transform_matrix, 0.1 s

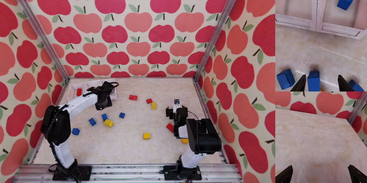R 387 -326 70, 93 -12 -36, -6 -98 18, 94. L 394 171 95, 36 15 -92, 34 -94 -2, 57. Camera -132 -66 873, 64 1 -77, 0 -100 -1
right matrix: 0.375 -0.061 0.925 0.387 0.142 -0.982 -0.123 -0.326 0.916 0.177 -0.359 0.070; gripper: 0.094
left matrix: 0.869 0.338 0.361 0.394 0.305 -0.941 0.146 0.171 0.389 -0.017 -0.921 0.095; gripper: 0.057

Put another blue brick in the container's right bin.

left matrix: 0.842 0.386 0.376 0.363 0.349 -0.923 0.165 0.172 0.411 -0.007 -0.912 0.093; gripper: 0.058
